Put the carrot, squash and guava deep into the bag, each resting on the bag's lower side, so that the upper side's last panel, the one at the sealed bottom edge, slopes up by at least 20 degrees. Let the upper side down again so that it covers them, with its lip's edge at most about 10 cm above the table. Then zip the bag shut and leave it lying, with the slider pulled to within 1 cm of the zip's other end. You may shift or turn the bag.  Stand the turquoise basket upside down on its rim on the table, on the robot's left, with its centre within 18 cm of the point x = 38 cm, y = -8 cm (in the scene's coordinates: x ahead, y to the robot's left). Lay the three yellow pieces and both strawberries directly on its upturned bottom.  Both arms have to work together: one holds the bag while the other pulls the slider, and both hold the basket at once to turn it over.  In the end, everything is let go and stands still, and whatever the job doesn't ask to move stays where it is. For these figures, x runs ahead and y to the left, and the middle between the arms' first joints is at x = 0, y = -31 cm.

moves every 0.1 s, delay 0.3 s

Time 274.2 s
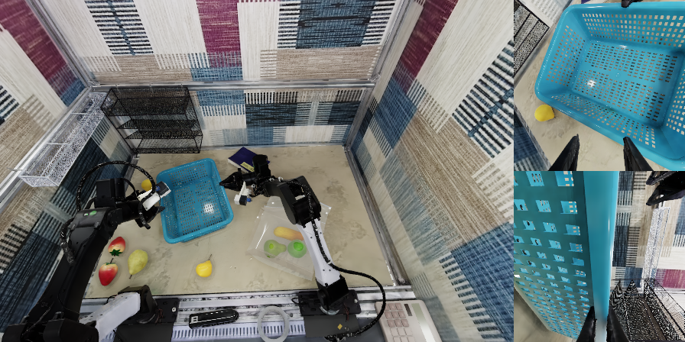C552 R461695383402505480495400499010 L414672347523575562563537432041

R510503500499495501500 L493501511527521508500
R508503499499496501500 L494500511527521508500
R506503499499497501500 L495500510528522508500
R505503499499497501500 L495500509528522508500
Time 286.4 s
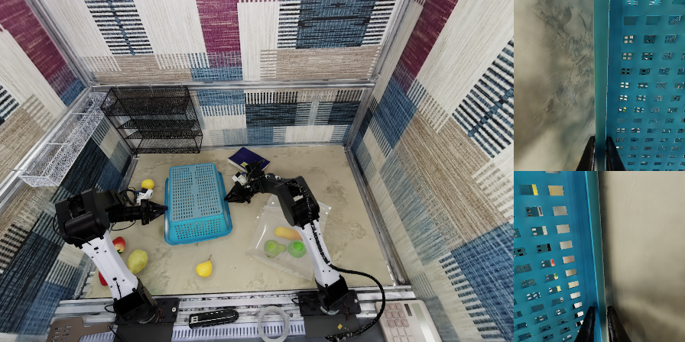C552 R464718379414548485548588502013 L406709362588535531533406513009

R486499488503493504500 L490528495496506513500
R486499488503493504500 L490528495496506512500
R486499488503493504500 L491526494496506512500
R487499488502493504500 L492522493497505511500
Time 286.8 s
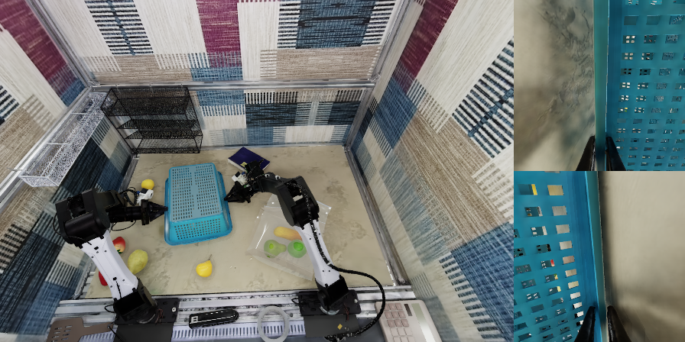C552 R464718379414549484549587503013 L406710363588536531534407513010

R488499488502493504500 L494516492497505510506
R488499488501494504500 L495513492497504508500
R490498489501495503500 L496510493497503506500
R491498490500496503500 L498506494498502503500
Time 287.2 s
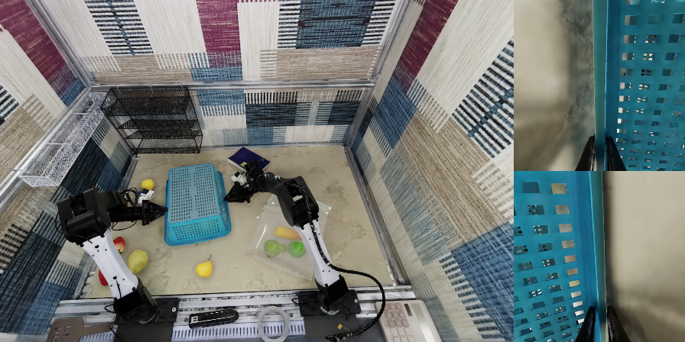C552 R463718379414549484548587505012 L404714363587541529539409513011

R492498491500496503500 L500503496
R493498491499496503500 L501501497
R494498492499496503500 L501500498
R494498492499497503500 L501499499
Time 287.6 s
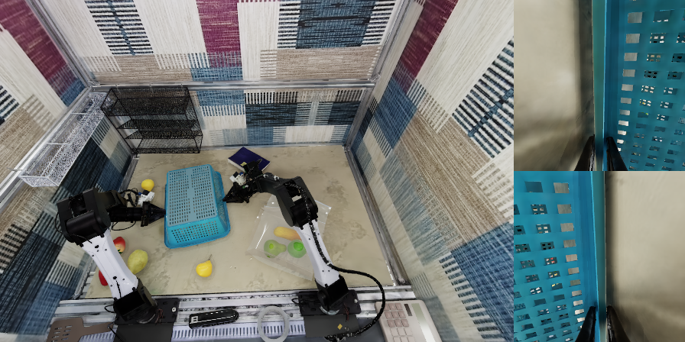C552 R462718378414548483548587507011 L403717361585546526544411514011

R494498492499497503500 L501498499
R494498492499497502500 L501497499
R494498492499497502500 L502497499
R494498492499497503500 L502497500
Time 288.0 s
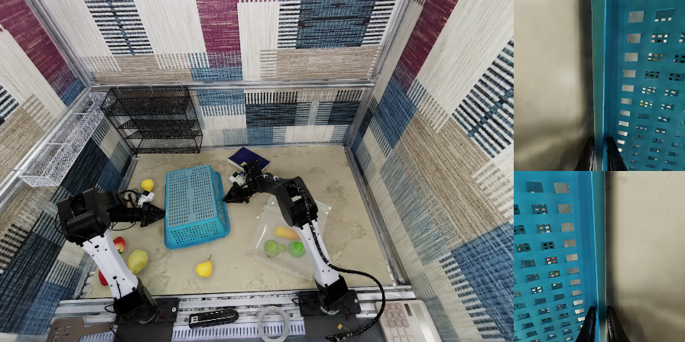C552 R462718378414548483548587508011 L403717361585547525545412514011

R495498493499497502500 L502497500
R495498493499497502500 L502497500
R495498492499497502500 L502497500
R495498492499497503500 L502497500
R495498492499497502500 L502497500
R495498493499497503500 L502497500
R495498492499497503514 L502497500500500499514
R495498492499497502508 L502497500500500499507
R495500493499498502500 L502497501
R500500500500500500500 L500500500500500500500
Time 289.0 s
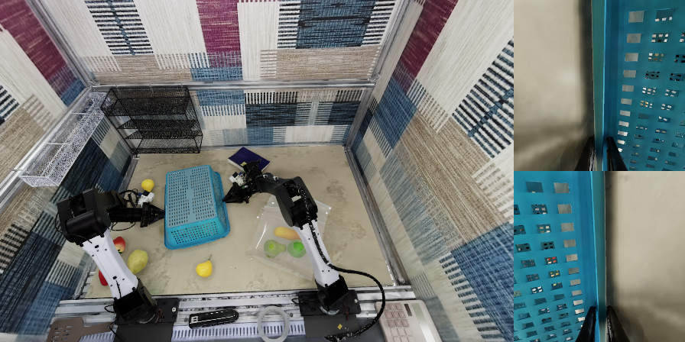C552 R462718378414548482547588508013 L403717361584547525546412513013

R500500500 L500500500500500500500
hold
hold
hold
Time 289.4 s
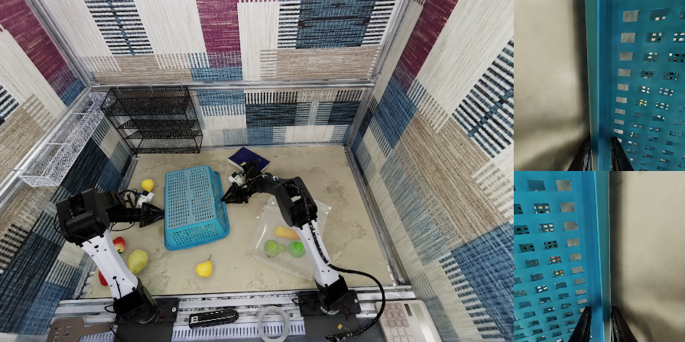C552 R461718377414547481546588508019 L402717361585547525546412511019

hold
hold
hold
hold
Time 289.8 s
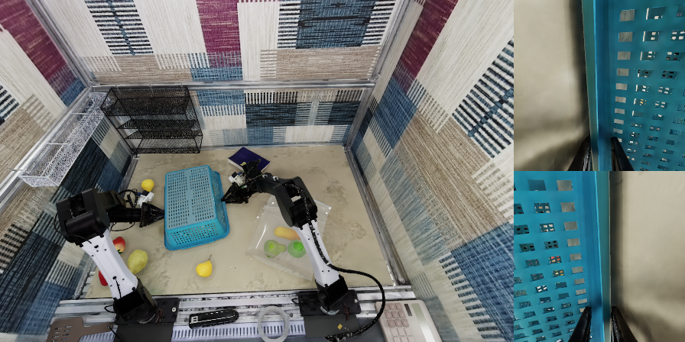C552 R461718377414547481546588508019 L402717360585547525546412510019

R508499499 L493496499497497498500
R517497499 L486493497495494497500
R523493501502504497500 L479488496496491502500
R529487503504509493500 L474484497499487506500
R530478506505513489506 L475476499501485511505
R527470512507516487506 L479467503503485514505
R523462518509517487506 L481464508504485516506
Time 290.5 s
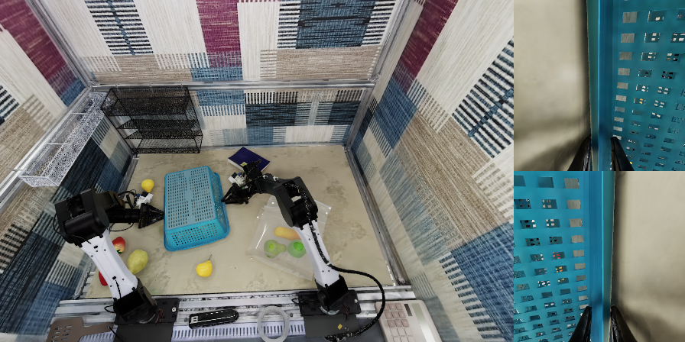C552 R462718376414547481546588509019 L401717359584548525545412516019

R520454521511517488500 L481466509504484516500
R519440523514514493508 L484477507503490516508
R519427524517510498506 L487485506504495516506
R515431524516506503500 L489492506504498512500
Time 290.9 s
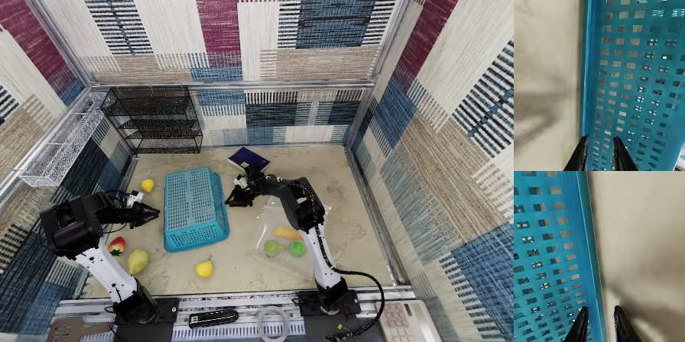C552 R467717373421560489560580503025 L397708357574558534553418523024

R515428524517504504500 L492493504504501513500
R518426523517503505506 L492491503505502515506
R515432523517502505506 L492490503506502513506
R516420524520502507500 L492488503507503514500
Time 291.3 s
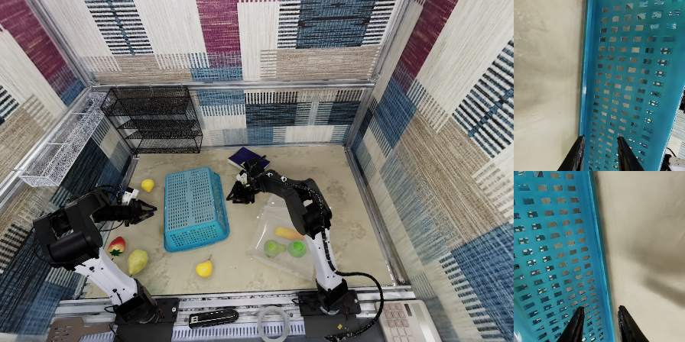C552 R471709373427568497568573502032 L395705357565567536562426526030

R514427526520502508500 L492490504507502511500
R517423526520502507500 L493490503507503513500
R515431525519502507506 L493490504507502510506
R524429523520502507506 L493489504508504513506
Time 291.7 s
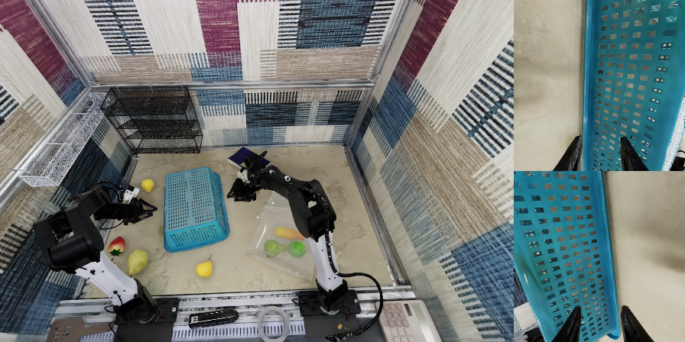C552 R473702373429570499570571504037 L395704357559573534570433524036

R523436521519502507500 L492490505508503511500
R532433519520502507500 L492489504509505514500
R537432517521501506500 L493488504509505515500
R545436513521501505507 L493487503509506518506
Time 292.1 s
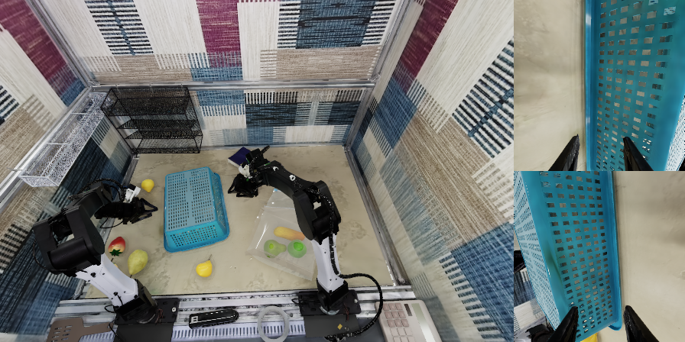C552 R475696374429570502570571507043 L396703356555577533575437521041

R551439511522501505507 L493486503509507519505
R553444508521500504500 L491486504509507519500
R553447506521500504506 L490487504509507520506
R551447505522499504506 L490488504508506520506
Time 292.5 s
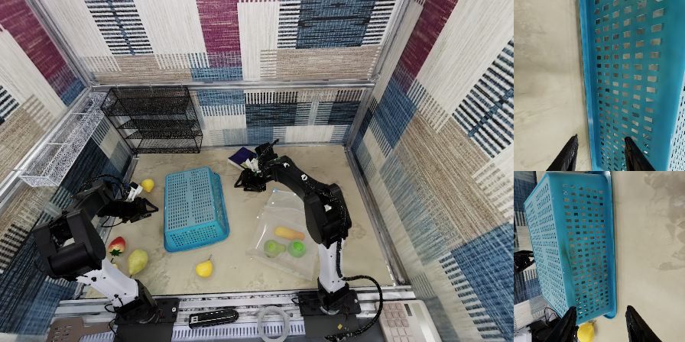C552 R486687376429570509571570512049 L397702355547583530584447515046

R550448502522498505500 L490487503508506520500
R549447502522498505506 L490486504509506520506
R546448502522497505506 L489487505509506519506
R541450501521497505500 L489487506509506518500
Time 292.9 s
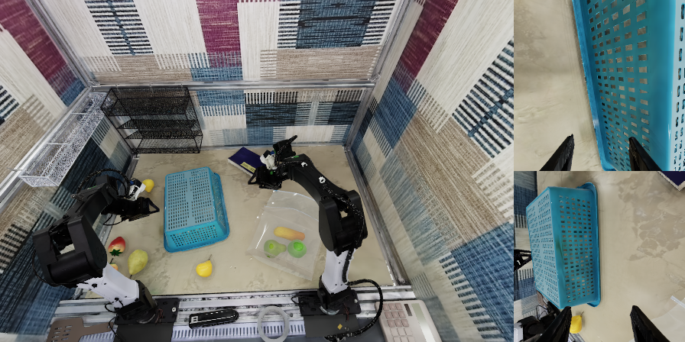C552 R499683376431571514573567516054 L397700354537588529591459508051

R535453500520497505500 L488488508509505516500
R523458500517497505500 L489486507510506519506
R514462501515497505500 L489484507511507522506
R508464502514498506500 L491480506511506520522
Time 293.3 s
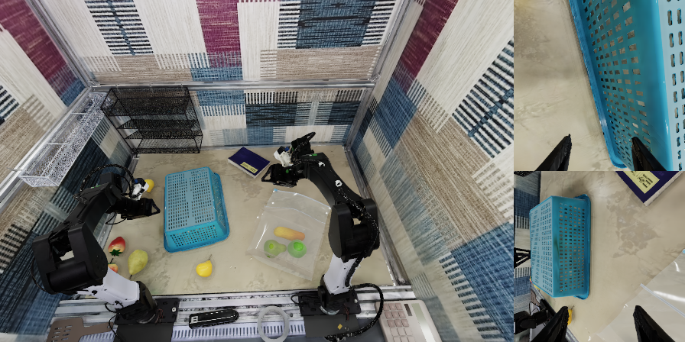C552 R513677376432570521573565522060 L397699352525593527597474500056

R507463504514499506500 L489477507510504515519
R507463505514499506500 L488479508509502511511
R507463505514499506500 L490480507508501509500
R506466505513500505500 L492479507508501508500
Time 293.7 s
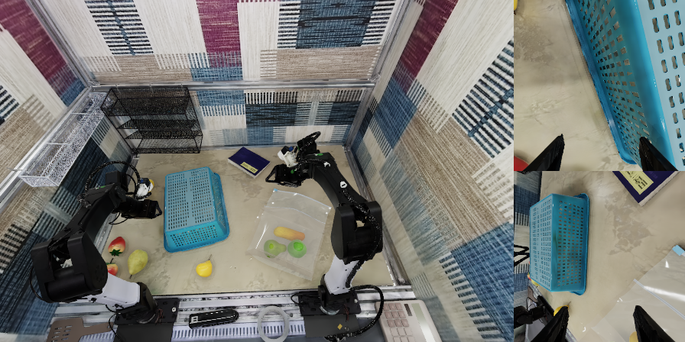C552 R515677375432570520573564524060 L398697351515595528599487492074

R503473504511500504500 L493476508509501507500
R500483504508499503500 L493475508509501507500
R499494503503500501500 L493476510510501506500
R500502503 L493478512510500505500
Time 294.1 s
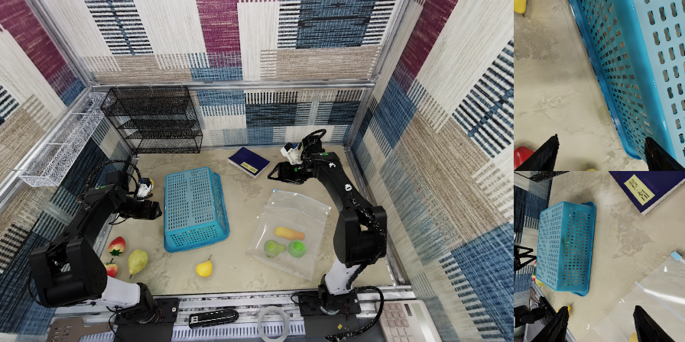C552 R517669376428565526570565530060 L397695349509596527599493490079

R501504502 L492480514510500504500
R501504501 L492481514510500504500
R501504501 L492481515510500504500
R501504501 L492481515510499504500
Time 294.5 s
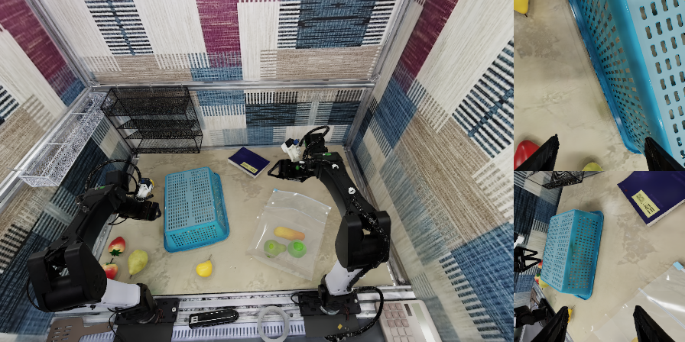C552 R516666376427562528568565534060 L398694348508596527599495489079

R501504501 L492483514509499503500
R501504501 L494489511507499502500
R501504501 L496495507504500501500
R501504501 L498499503
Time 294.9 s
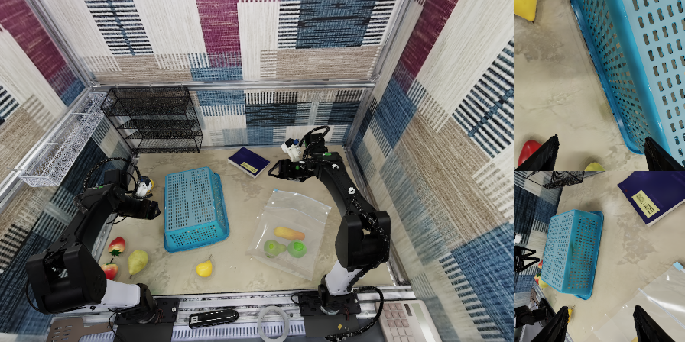C552 R516666376427562528568565534060 L397690350506595532599498488079

R501504501 L498500501
R501504501
R501503501
R501502501
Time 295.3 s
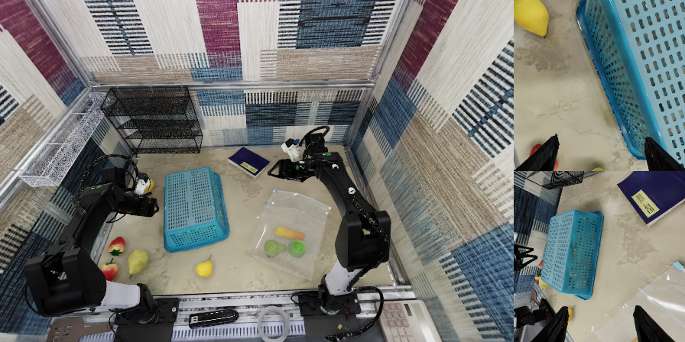C552 R516667376427562528568565533060 L396689352505594535599500488079

hold
hold
hold
hold
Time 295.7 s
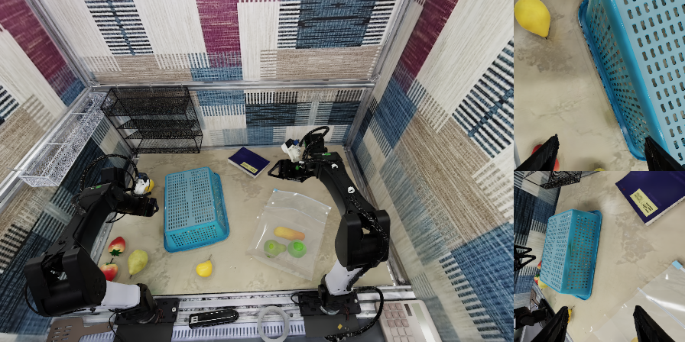C552 R517667377428563528569565532060 L396689352505594535599500488079

L490503489498494500500
L479506479496488500500
L475508473495485499500
L473512466492483499500
L474514463491483498500
L476514464490483498500
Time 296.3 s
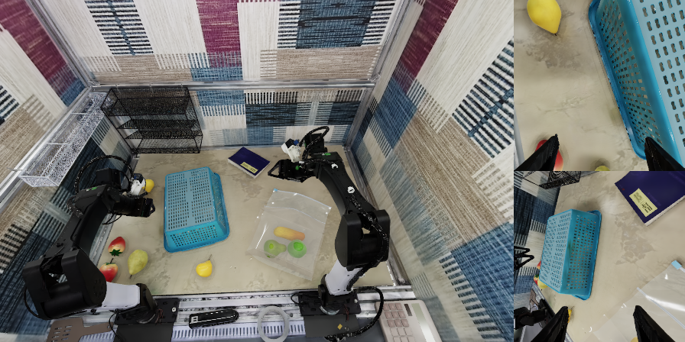C552 R517667377428563528569565532060 L391688350502593536600500494079

L476514463490483498500
L477514464490483497500
L479515464491483497500
L488513472492488497500
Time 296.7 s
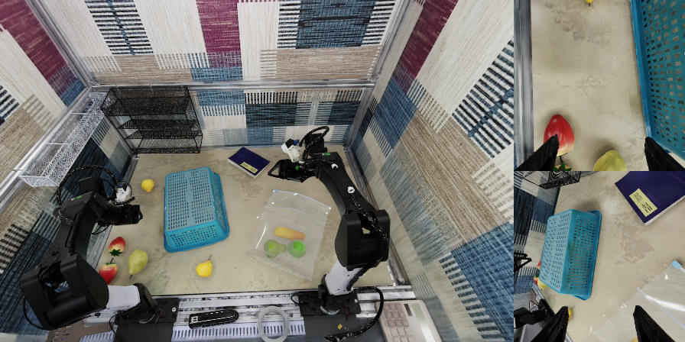C552 R517667377428563528569565532060 L380690340496595531599500513079

L492511476493490497500
L494510479493491497500
L492510478493491498500
L494511479493492497500
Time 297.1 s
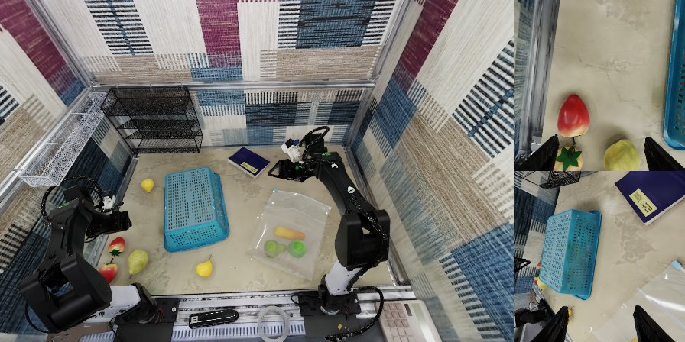C552 R517668377428563528569565532060 L374692334493596527597500525079

L497511481494493497500
L499511482494494497500
L500511484494494497500
L499510484494494497500
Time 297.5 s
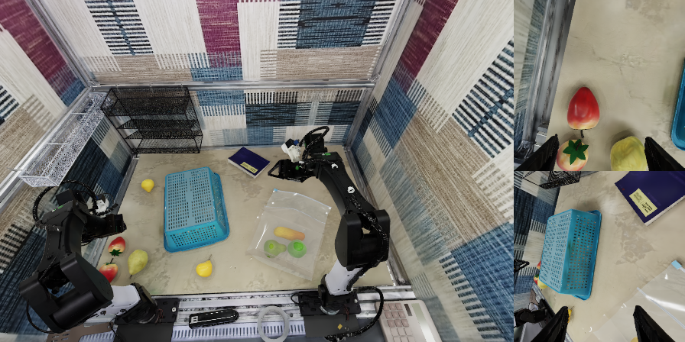C552 R517668377428563528569565532060 L369692330491597524594501533079

L499509484494494497500
L501509486494495497500
L503509488495496497500
L505509490495497497500
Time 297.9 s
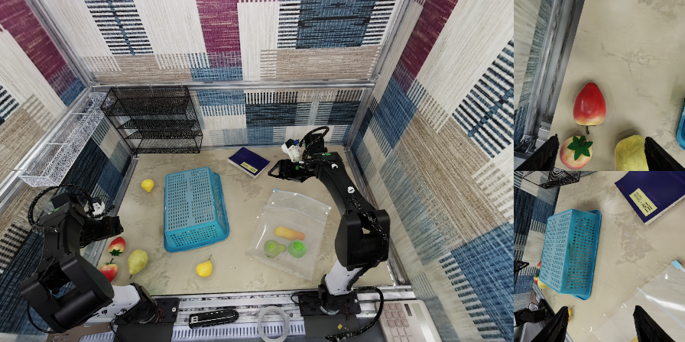C552 R517668377428563528569565532060 L367693327490597522593501536079

L505509491495497497500
L506509491495498497500
L506509491496498496500
L506508492496498497500
L504506494497498497500
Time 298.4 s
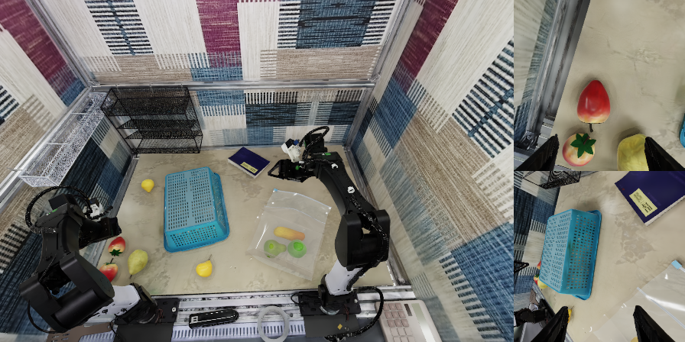C552 R517667377428563528569565532060 L367693326489597521592502538079

L502503497
L501502499
hold
hold
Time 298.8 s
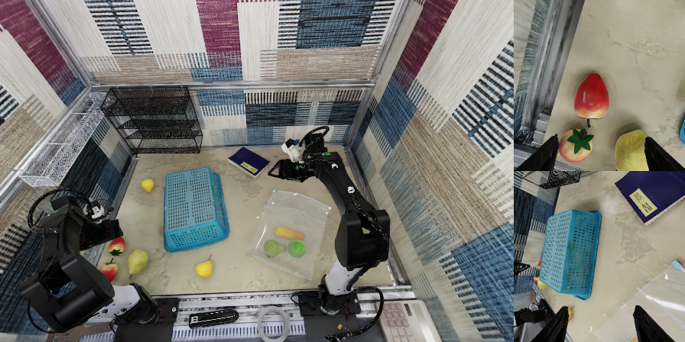C552 R517667377428563528569565532060 L368695324491598518592501540079

hold
hold
hold
hold
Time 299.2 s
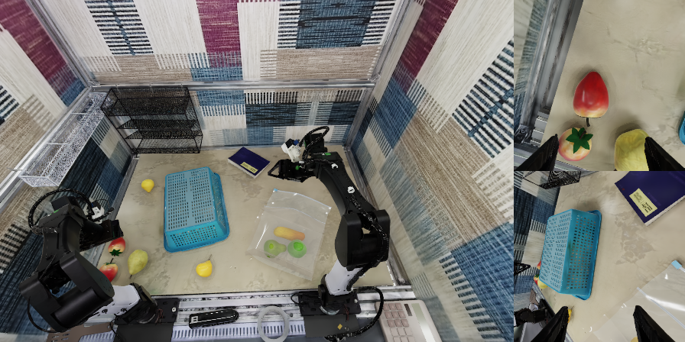C552 R517667377428563528569565532060 L368695324492598517592500540079

L493513500500504500500
L487527499500507500500
L487537500501509501500
L490534506503510502500
L491525511505510503500
L491512514506508504500
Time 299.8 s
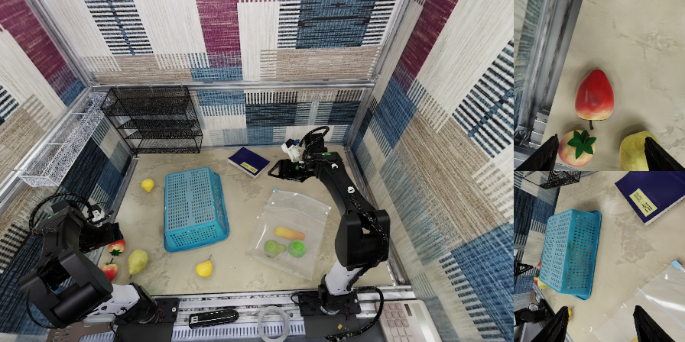C552 R517667377428563528569565532060 L367701322494599515592500540079

L492510512505506503500
L495510511505504503500
L497512509504503502500
L498512508503503501500
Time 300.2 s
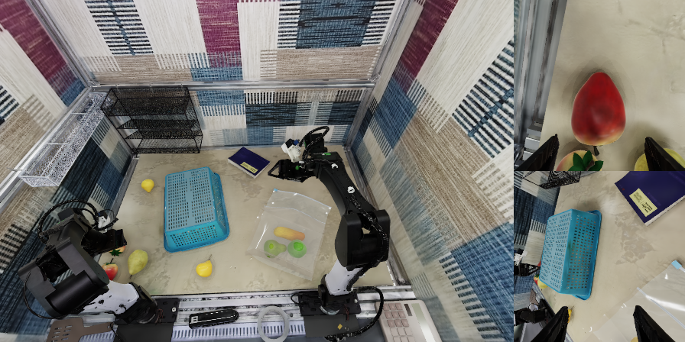C552 R517667377428563528569565532060 L365710322494599515594500534080

L497509508503503501500
L497508509503503501500
L499507508503503501500
L499508507503503501500
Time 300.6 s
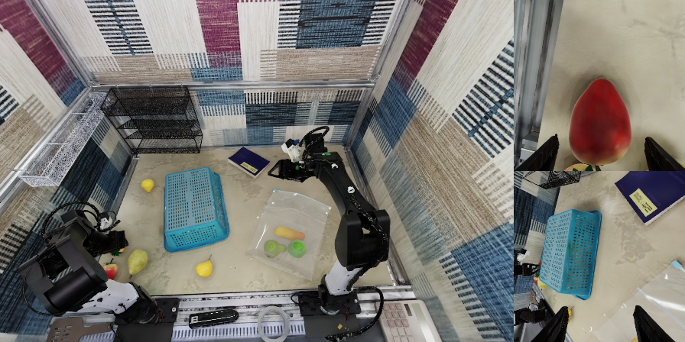C552 R517667377428563528569565532060 L364714322494599515594500534080

L500505507503503501500
L500503507503503501500
L499500507503503501500
L500499506503503501500
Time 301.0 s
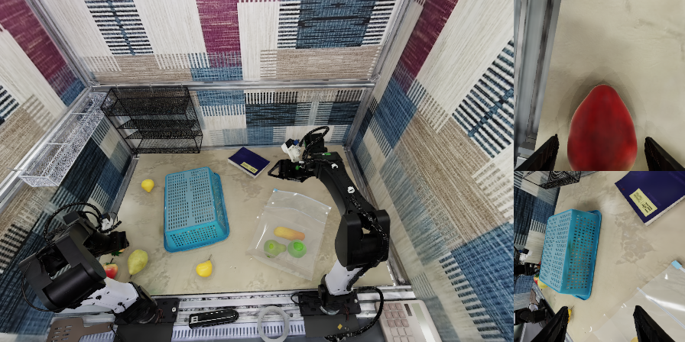C552 R517667377428563528569565532060 L364717323494599516594500534080

L501500506502503500500
L501500506502503500500
L501499505502503500500
L500499503
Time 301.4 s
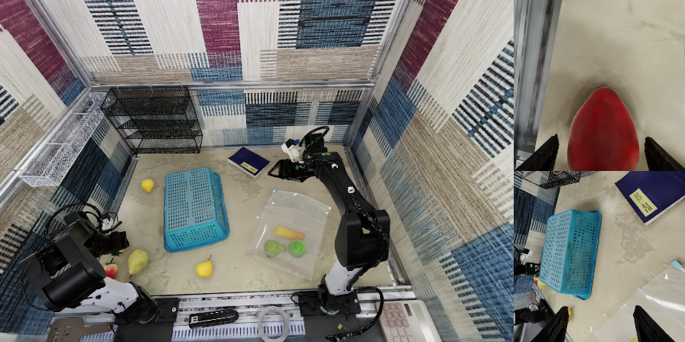C552 R517667377428563528569565532060 L364717323493598517594501534080

L500499502
hold
hold
hold
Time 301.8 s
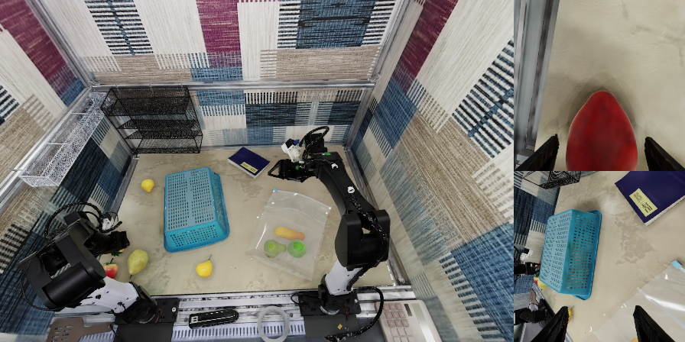C552 R517667377428563528569565532060 L364717324494598518595500532080

hold
L500500500500499500495
L500500500500499500495
L500500500500499500492
L500500500500499500492
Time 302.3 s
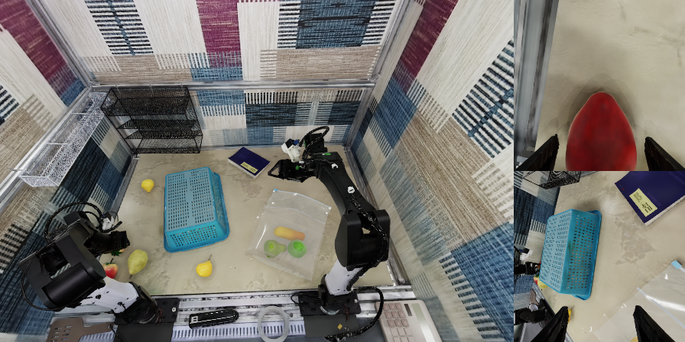C552 R517667377428563528569565532060 L364717324494598519595500531079

L500500500500499500492
L500500500500499500492
L500500500500500500492
L500500500500500500492
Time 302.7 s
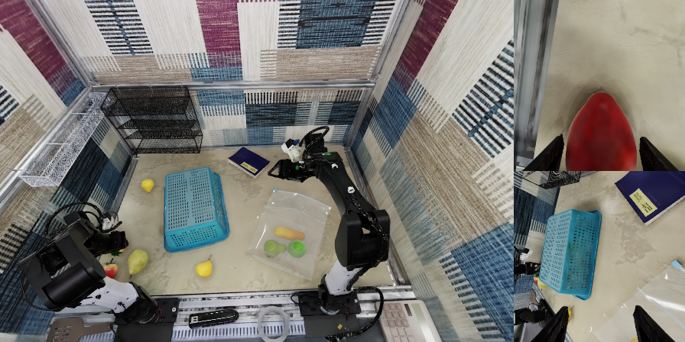C552 R517667377428563528569565532060 L364717324494598519595500531068

L500500500500500500492
L500500500500500500492
L500500500500500500492
L500500500500500500492
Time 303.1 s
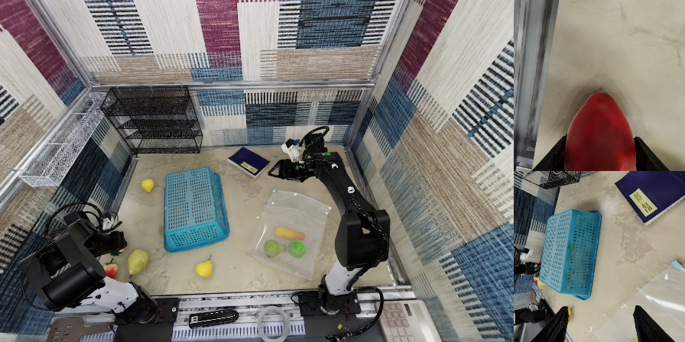C552 R517667377428563528569565532060 L364717324494598519595500531058

L500500500500500500495
L500500500500500500495
L500476498500500500506
L501452497
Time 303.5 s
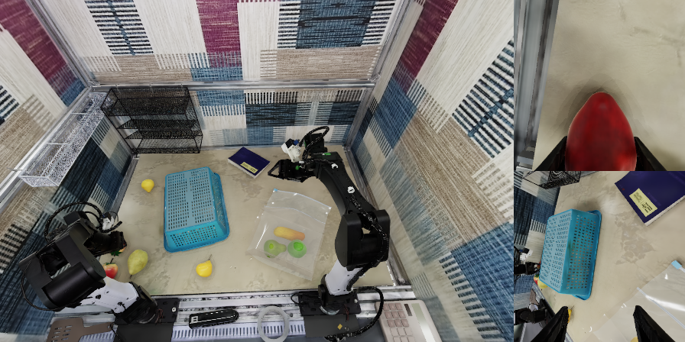C552 R517667377428563528569565532060 L364717324494598519595500531056

L502430497500501501500
L503418499501503501500
L519427503499505499500
L534440508496506497500
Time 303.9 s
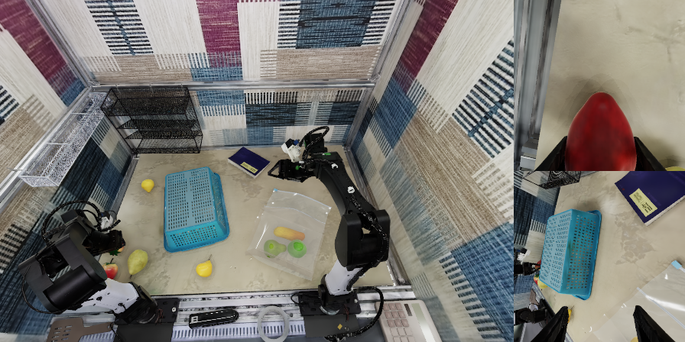C552 R517667377428563528569565532060 L363707325493598520595501531056

L544461514495506496500
L542474516495503497500
L536483516495499498500
L522488511496497499500
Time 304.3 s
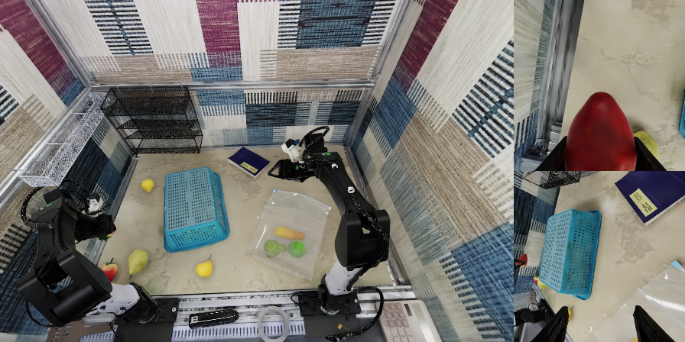C552 R517667377428563528569565532060 L370686332493597523597501523056

L520489515497497500500
L521490518498497501500
L527488525499499502500
L520489520
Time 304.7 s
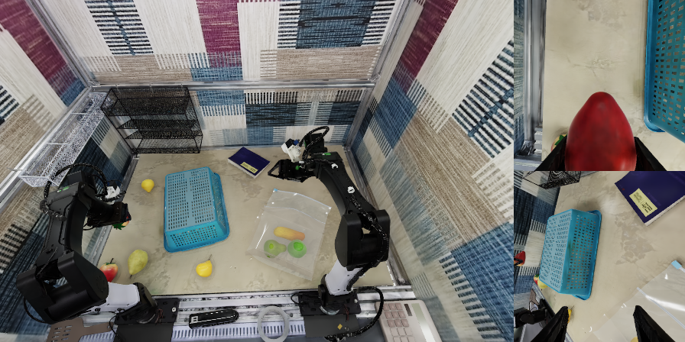C552 R517667377428563528569565532060 L381683337497598520598499520056

L518489520499498502500
L519489521499497502500
L524488527499498502500
L520490521
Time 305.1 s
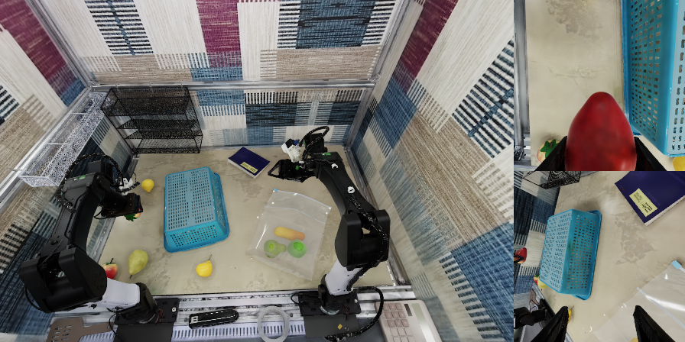C552 R517667377428563528569565532060 L390681345498598520598498517056

L519490520499498501500
L520489520499499502500
L524487526
L520490520
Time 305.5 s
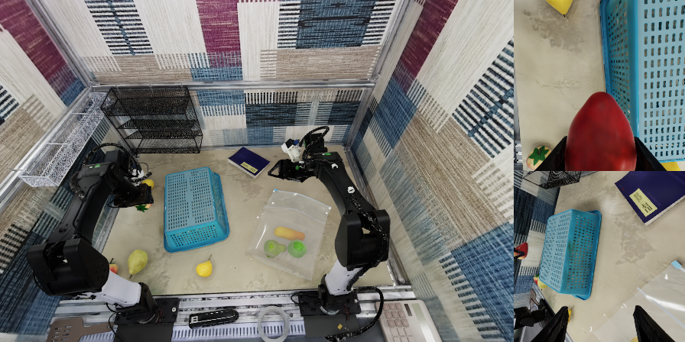C552 R517667377428563528569565532060 L398679352499598520599498515056

L519491519499499502500
L520491520498499502500
L524488526499500503500
L520491520
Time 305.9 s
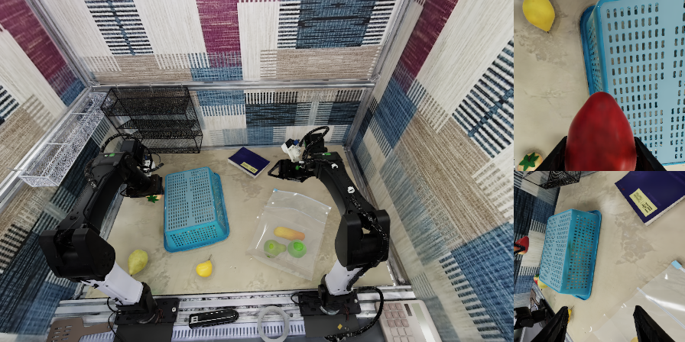C552 R517667377428563528569565532060 L407676361499598520599498513056

L519492517499500503500
L519491518498499503500
L524489525499500503500
L520493518
